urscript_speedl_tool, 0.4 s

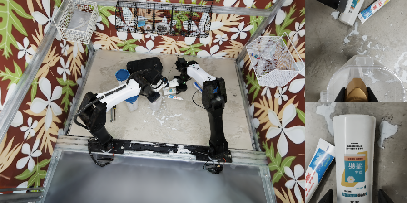R 175 923 580, -21 98 -3, -22 -2 97, 57. L 21 812 466, 27 93 26, 61 5 -79, 25. Camera 944, 1 88 47, 100 -2 0

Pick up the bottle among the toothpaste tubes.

speedl(in_tool([0.001, -0.004, -0.004, 0.02, -0.01, 0.01]), a=5) # right
rq_move(146) # right
speedl(in_tool([-0.001, 0.002, -0.002, 0.01, -0.02, 0.00]), a=5) # left
rq_move(147) # left
